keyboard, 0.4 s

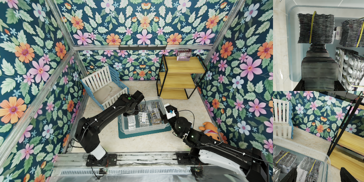R 185 643 383, -32 12 94, 90 -26 34, 66. L -44 724 388, -4 96 27, 98 -1 18, 41. Camera 885, 0 77 63, 100 0 0

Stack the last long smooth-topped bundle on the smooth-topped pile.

R> d12 r1 w10 e1 j2 L> f9 x11
